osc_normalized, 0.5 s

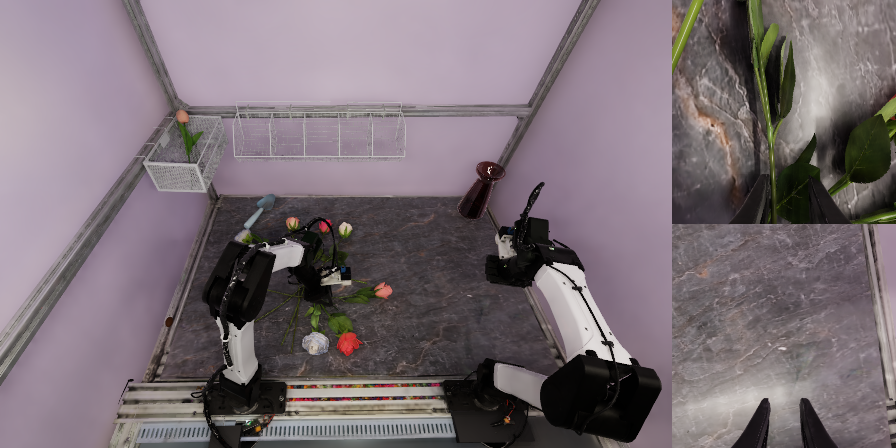R 260 -362 173, 40 -8 -91, -18 -98 1, 24. L 265 95 28, -19 -48 -86, -98 -1 22, 27. Camera -154 86 866, 66 -2 -75, -1 -100 1

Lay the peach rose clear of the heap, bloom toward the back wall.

[0.000, 0.000, 0.000, 0.000, 0.000, 0.000, 0.48, -0.001, -0.001, -0.033, 0.002, 0.001, 0.001, 0.69]
